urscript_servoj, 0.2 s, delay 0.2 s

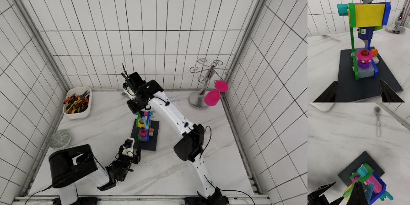R joints 39 128 142 -75 0 0, 401 31 241, 37 31 -87, 64 -77 0, 0. L joints -62 107 20 70 -44 -10, 271 41 85, 93 -29 -21, -30 -95 0, 62. Camera -126 -65 893, 65 0 -76, 0 -100 -1
servoj([0.6866, 2.2408, 2.4830, -1.3177, -0.0075, 0.0026]) # right
rq_move(255) # right
servoj([-1.0766, 1.8650, 0.3529, 1.2289, -0.7621, -0.1816]) # left
rq_move(85) # left

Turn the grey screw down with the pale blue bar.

servoj([0.6529, 2.2394, 2.4574, -1.3059, -0.0081, -0.0016]) # right
rq_move(82) # left
